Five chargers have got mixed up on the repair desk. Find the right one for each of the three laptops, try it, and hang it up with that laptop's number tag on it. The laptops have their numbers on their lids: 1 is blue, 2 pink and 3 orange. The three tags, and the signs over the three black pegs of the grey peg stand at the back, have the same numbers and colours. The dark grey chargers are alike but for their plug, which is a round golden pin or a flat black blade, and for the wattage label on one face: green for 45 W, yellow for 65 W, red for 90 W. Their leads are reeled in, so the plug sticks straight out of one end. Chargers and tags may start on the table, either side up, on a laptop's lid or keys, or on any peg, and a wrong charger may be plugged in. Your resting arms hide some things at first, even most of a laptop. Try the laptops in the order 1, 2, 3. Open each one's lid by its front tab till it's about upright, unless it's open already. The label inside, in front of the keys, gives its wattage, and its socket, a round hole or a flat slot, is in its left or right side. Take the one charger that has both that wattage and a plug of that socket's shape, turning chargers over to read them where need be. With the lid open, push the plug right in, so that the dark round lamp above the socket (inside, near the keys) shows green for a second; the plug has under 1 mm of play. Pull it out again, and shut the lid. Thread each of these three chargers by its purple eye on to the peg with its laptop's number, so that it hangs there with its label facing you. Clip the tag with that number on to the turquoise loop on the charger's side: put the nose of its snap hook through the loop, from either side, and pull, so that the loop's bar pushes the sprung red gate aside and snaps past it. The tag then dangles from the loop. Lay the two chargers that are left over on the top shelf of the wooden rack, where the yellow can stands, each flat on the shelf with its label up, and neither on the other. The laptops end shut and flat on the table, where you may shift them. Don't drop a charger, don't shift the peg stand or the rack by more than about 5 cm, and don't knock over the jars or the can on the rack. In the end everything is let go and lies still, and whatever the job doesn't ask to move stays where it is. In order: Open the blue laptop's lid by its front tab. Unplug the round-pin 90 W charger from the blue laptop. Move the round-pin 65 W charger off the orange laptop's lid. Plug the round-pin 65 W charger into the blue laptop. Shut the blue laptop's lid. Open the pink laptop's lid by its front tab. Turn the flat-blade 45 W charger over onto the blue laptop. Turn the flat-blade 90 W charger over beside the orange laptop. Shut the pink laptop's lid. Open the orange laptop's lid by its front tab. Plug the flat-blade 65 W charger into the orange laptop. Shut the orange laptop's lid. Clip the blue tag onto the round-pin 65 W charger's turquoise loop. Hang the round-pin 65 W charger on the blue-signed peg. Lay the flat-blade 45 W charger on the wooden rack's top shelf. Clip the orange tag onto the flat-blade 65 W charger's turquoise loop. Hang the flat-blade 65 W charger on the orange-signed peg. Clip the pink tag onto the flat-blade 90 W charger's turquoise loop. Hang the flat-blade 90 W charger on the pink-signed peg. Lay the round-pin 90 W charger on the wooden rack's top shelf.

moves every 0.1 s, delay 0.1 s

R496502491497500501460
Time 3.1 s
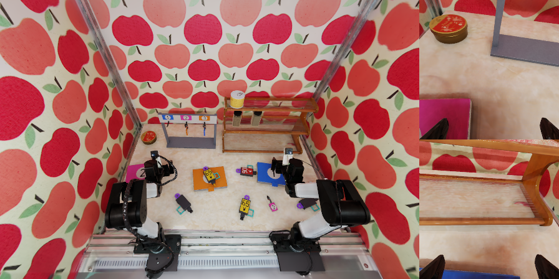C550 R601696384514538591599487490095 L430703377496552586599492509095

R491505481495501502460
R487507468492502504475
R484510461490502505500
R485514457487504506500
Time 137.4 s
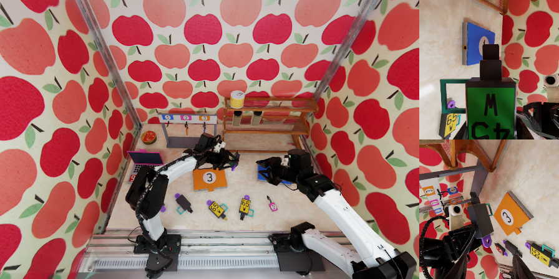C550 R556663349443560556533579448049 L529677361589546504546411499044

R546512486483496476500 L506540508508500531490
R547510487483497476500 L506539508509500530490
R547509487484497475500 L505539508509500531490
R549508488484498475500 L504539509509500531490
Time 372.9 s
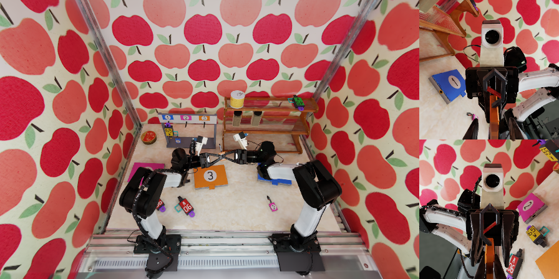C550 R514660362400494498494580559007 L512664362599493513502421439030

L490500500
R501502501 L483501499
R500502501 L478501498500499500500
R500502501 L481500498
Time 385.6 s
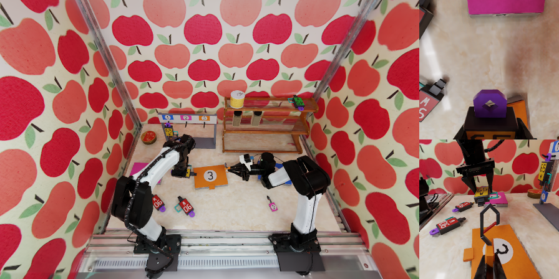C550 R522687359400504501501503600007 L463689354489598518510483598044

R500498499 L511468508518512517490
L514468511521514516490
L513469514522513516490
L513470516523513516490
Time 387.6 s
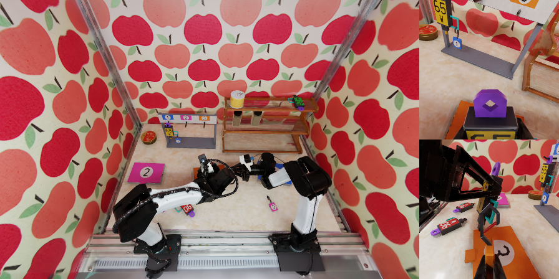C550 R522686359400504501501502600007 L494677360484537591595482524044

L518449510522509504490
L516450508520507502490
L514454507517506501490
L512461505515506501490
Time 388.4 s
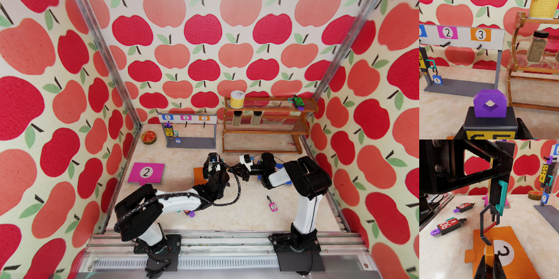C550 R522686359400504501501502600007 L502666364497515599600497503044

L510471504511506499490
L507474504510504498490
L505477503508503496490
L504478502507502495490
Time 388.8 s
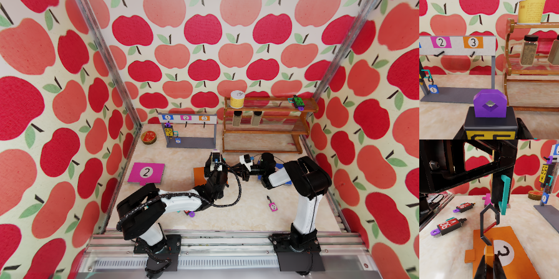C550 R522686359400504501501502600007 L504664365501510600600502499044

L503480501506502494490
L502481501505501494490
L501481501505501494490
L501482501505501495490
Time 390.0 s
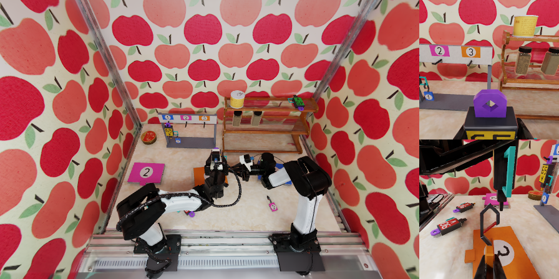C550 R522686359400504501501502600007 L505659365504504600600497497044

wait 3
R499497500
R497494500
R495488501500501500494
R493484501
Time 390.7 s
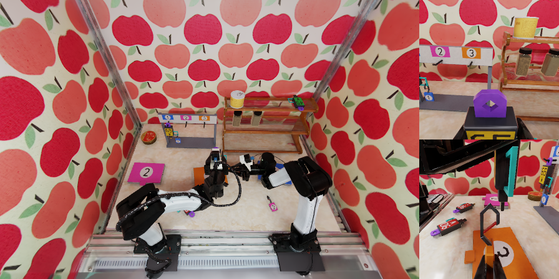C550 R522685359400504501501501600007 L505659365503504600600497497044

R490482501499501498494
R489481501499502498494
R490485503498502498494
R492489504498502498494
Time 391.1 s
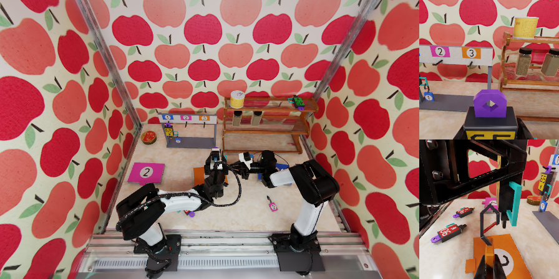C550 R520679358400504502502500600007 L505659365503504600600497497044

R495496505498501498494
R496499504
R496499504
R496498503
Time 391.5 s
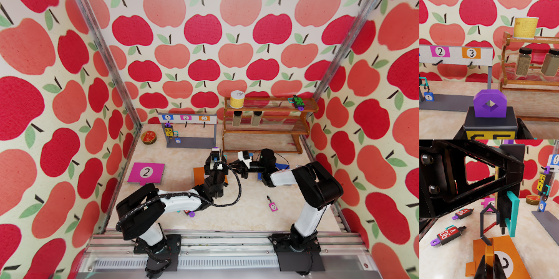C550 R519678358400505503504502600007 L505659365503504600600497497044

R496497503
R496497503
R497497502
R499499501
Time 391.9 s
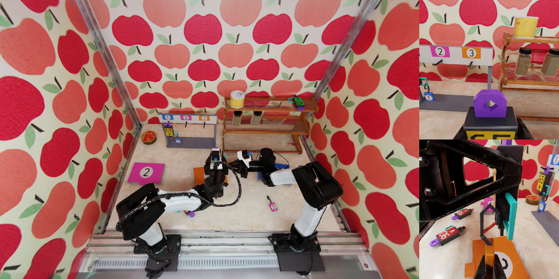C550 R519677359400505503503501600007 L505659365503504600600497497044

hold
hold
hold
hold
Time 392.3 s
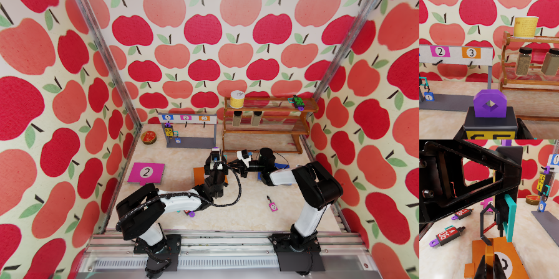C550 R518677359400506503503501600007 L505659365503504600600497497044

R501499504501501501494
R503499507502501502494
R503499507502501502494
R503501509
R503504510
R503505511
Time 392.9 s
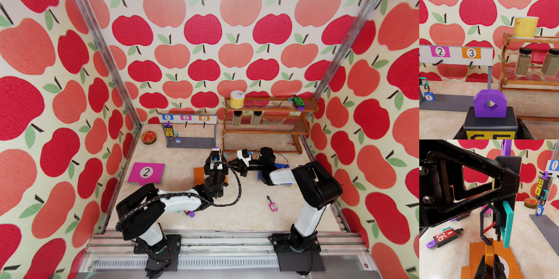C550 R518675360400504504503498600007 L505659365503504600600497497044

R504506510
R504507508
R504507507
R504506506
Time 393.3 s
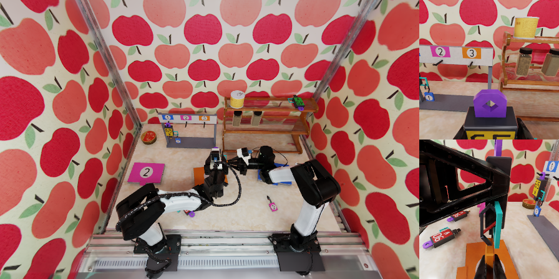C550 R518675362400504504504497600007 L505659365503504600600497497044

R504506506
R504506506
R504506505
R504506505
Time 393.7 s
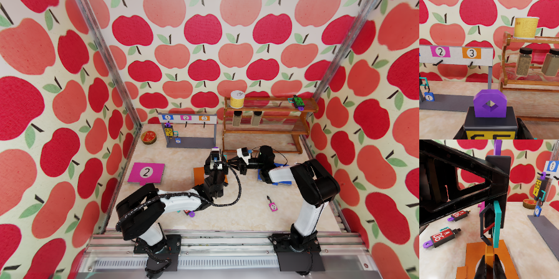C550 R518676362400504503503498600007 L505659365503504600600497497044

R503505504
R501502502
hold
hold
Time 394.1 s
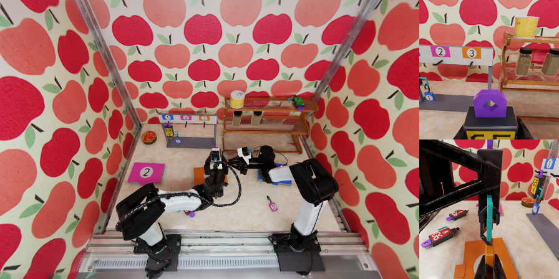C550 R519676364400504504504499600007 L505659365503504600600497497044

hold
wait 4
R501502500499499500494
R502503500499497500494
R503504499499496499494
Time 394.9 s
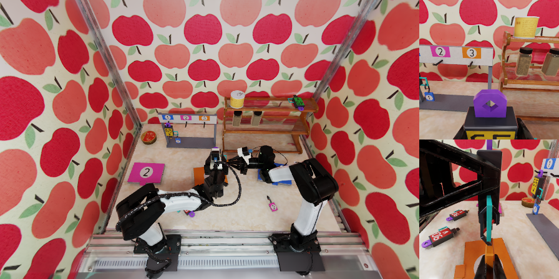C550 R519677364400504504503499600007 L505659365503504600600497497044

R504504499499495499494
R504506497500496499494
R504508497500497499494
R504510497
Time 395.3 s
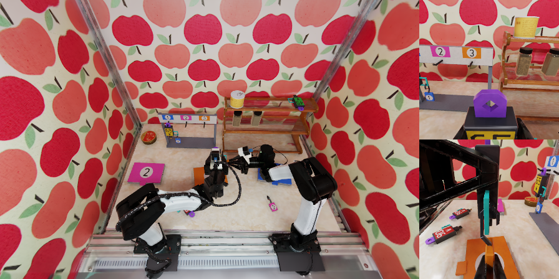C550 R520678364400504500500500600007 L505659365503504600600497497044

R504510496
R503509496
R503508495
R502506495
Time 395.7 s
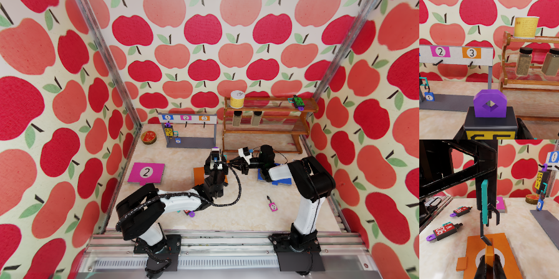C550 R521680364400505500500501600007 L505659365503504600600497497044

R502505495
R502504495
R502504495
R502504495
R502504495
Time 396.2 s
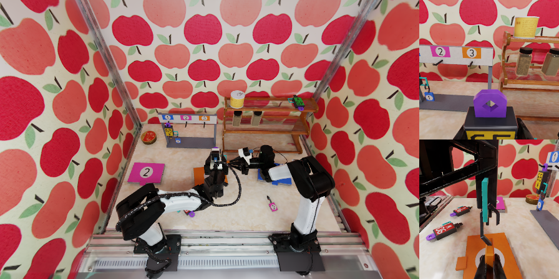C550 R521680364400504499500501600007 L505659365503504600600497497044

R502504496
R501502498
hold
hold
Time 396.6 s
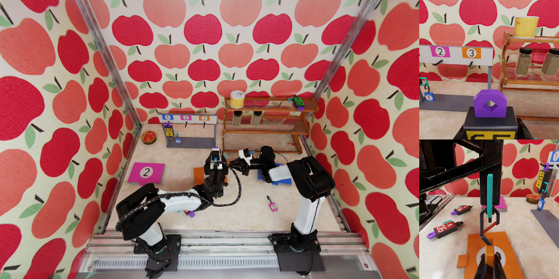C550 R521681363400505499499500600007 L505659365503504600600497497044

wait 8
R500501498500499500516
R500501499500499500516
R500500499500499500513
hold
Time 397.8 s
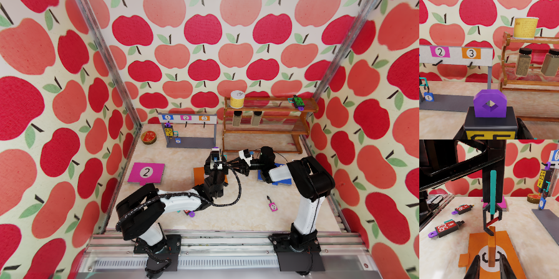C550 R521682363400505499499500600022 L505659365503504600600496497044

R499498502
R499498502
R509498502
R517497502
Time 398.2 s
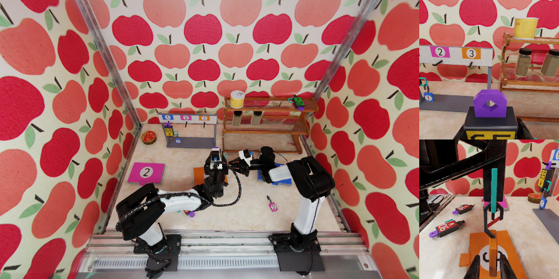C550 R522682363400505498498500600022 L505659365503504600600496497044

R522497501
R516497498
R512495495
R511492495
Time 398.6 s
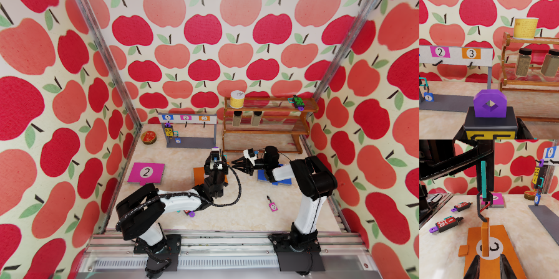C550 R527683364400505500500502600022 L505659365503504600600496497044

R512491496
R512491496
R510491495
R509492495
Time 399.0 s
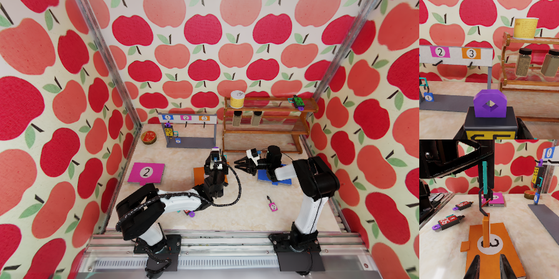C550 R531683364400505499499502600022 L505659365503504600600496497044

R509492495
R507492496
R504492495
R502492496
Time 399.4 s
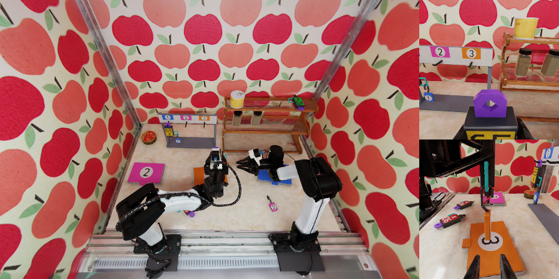C550 R534683364400505499499502600022 L505659365503504600600496497044

R501492496
R501492496
R501492497
R501493498
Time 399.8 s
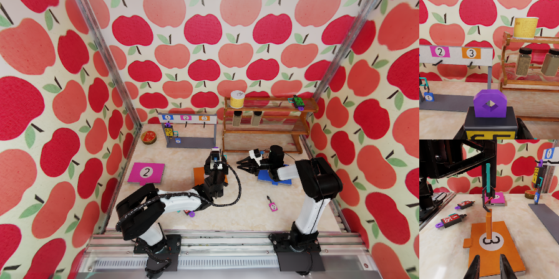C550 R534682364400505499499501600022 L505659365503504600600497497044

R500496499
hold
hold
hold
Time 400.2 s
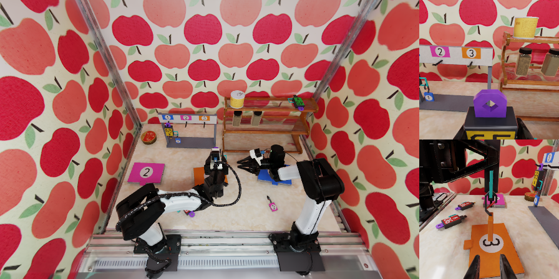C550 R534681363400504498498500600022 L505659365503504600600497497044

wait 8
R504502497498503497534 L496504509499500501490
R507504493496505495534 L492507519
R512507490494509492518 L486511531497500502490
R515511490492511489500 L484515538497501503490
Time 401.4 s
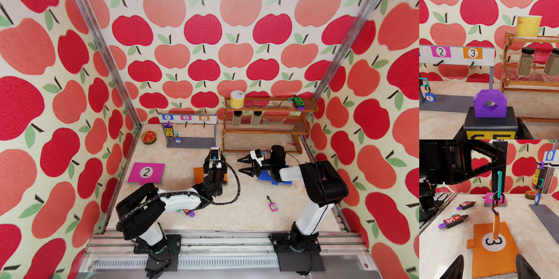C550 R535680360400507501501501600055 L501661369501506600600498499044

R516517490490513488500 L486515540496502503490
R512517494492510490500 L495507528498504501490
R512520493491510490500 L497504528499505500490
R514519493490510489500 L497501532499505499490
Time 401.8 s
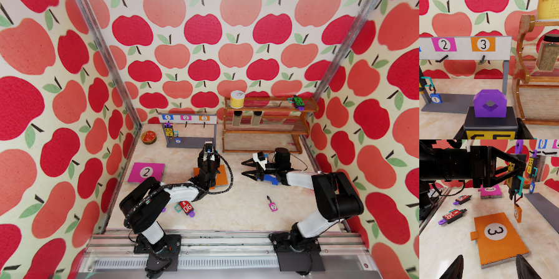C550 R539682357402516510511507599056 L495667379501511599600503499044

R517517490490512488500 L491503540499503499490
R513513493493509490500 L494501531
R515516490491510488500 L496501531500504499490
R518520487488513486500 L498501534500504500490
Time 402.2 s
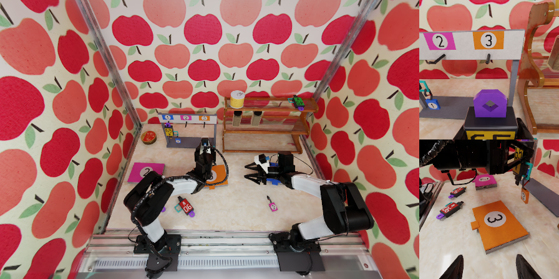C550 R543683354405525517520511597056 L491670388500514599600504499044

R517518488489511488500 L498497532501503499490
R519518486489513486500 L499496529
R522521485487515484500 L503494524502503499490
R525523480485517482500 L504492522503503499490
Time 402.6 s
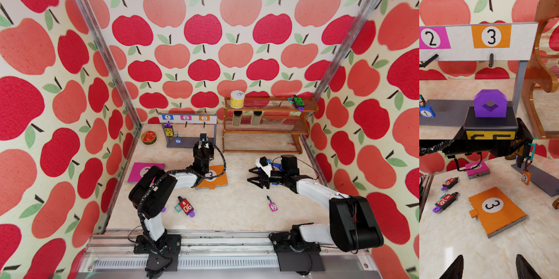C550 R547686350411537525532515593056 L489673396501516599600503498044

R526523478484517481500 L501492520503502500490
R527525478482518481500 L499492518503501500490
R529527476480519481500 L499491517503501499490
R530528475480520481500 L499490516503501499490
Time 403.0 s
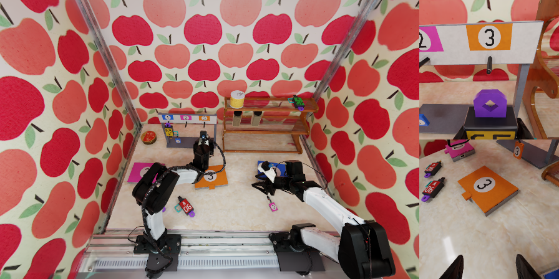C550 R554689344423554534549517585056 L489673401502516599600504497044

R530527474480520480500 L500490514503501499490
R530526473480520480500 L501491510503501499490
R530525473481520480500 L501491508
R531524473481520480500 L501491507
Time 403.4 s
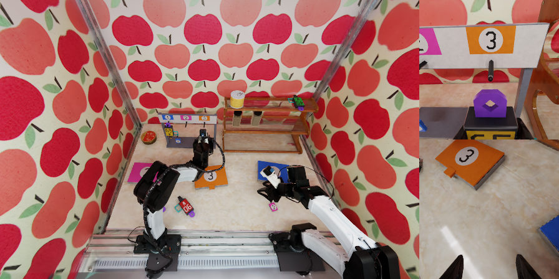C550 R563694336443573538569517571056 L489673403503516599600503496044

R531522474482521480500 L500491507
R532521474482521480500 L500491507
R531518476484520481500 L500492506
R525512483488516485500 L500494503
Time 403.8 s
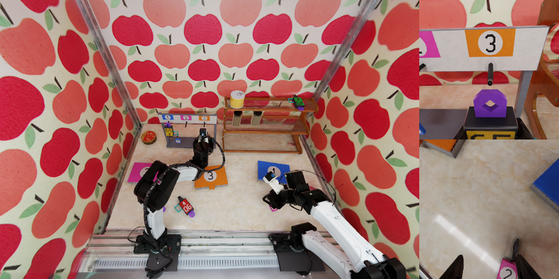C550 R571700328464587533582513555056 L489672404503515599600503496044

R522509486490514486500 L501496501
R519506489492512488500 L501497500
R517504490494511489500 L500497500
R515502493495510491500 L500497500
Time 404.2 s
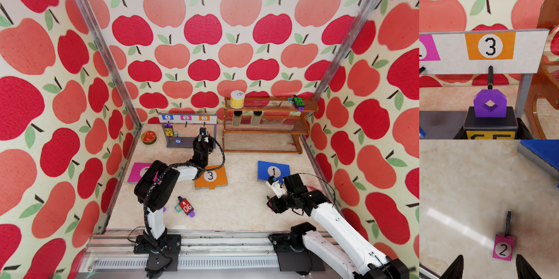C550 R576703324477593528589508545056 L489672404503514599600503496044

R512501495496508492500 L500498500
R511500496496507493500
R510499496497506493500
R510499496497506493500
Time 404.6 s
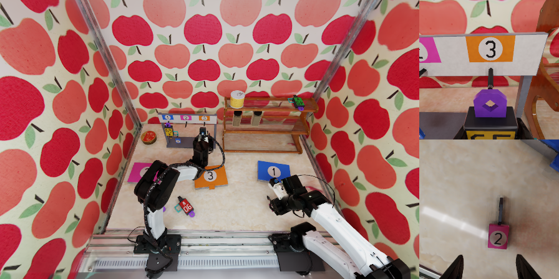C550 R578704321483595526592505539056 L489671405504513599600503496044

R509499497497506494500
R506498499498505495500
R504497501499503496500
R503497502500502497500
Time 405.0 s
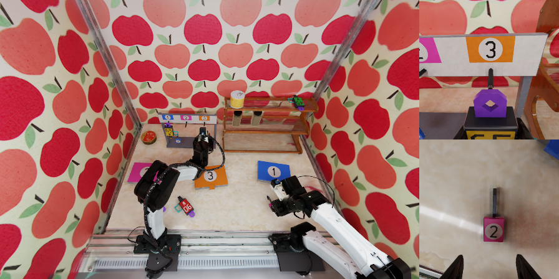C550 R580705320489596524594502535056 L489671405504513599600503496044

R502496503
R502496503
R502496503
R501496503
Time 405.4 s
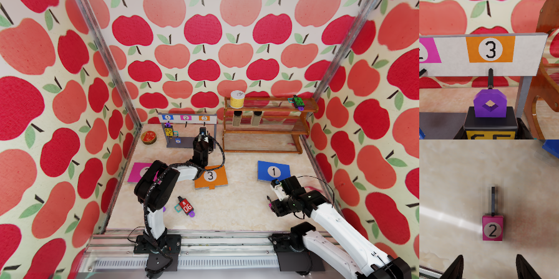C550 R581705320490596524594501534056 L489671405504513599600503496044

R500497503
R500498502
hold
hold
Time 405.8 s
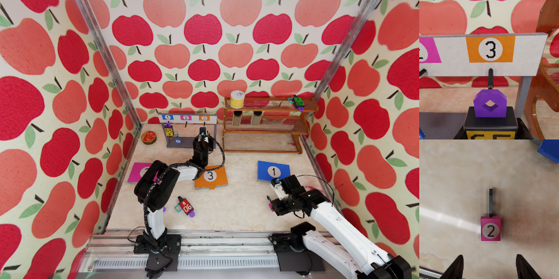C550 R581704320491597525594500534056 L489671405504513599600503496044

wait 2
L500500501
L500500502
L500500503
L500500505
L500499505
L500498505501501500490
